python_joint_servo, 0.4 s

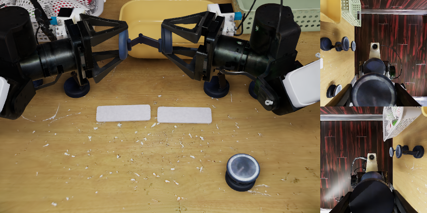R joints 26 90 33 57 -41 90, 310 -25 215, 38 93 -2, -1 -2 -100, 58. L joints -20 86 28 56 49 -89, 303 60 214, 36 -93 -2, 2 -2 100, 61. Camera -258 -1 726, 63 -1 -78, -1 -100 0
right.servo_j([0.455, 1.575, 0.569, 0.996, -0.720, 1.570])
right.gripper.move(0.058)
left.servo_j([-0.352, 1.495, 0.494, 0.971, 0.849, -1.557])
left.gripper.move(0.061)

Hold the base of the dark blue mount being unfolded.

right.servo_j([0.568, 1.440, 0.435, 0.996, -0.245, 1.589])
right.gripper.move(0.017)
left.servo_j([-0.426, 1.401, 0.402, 0.985, 0.398, -1.584])
left.gripper.move(0.021)
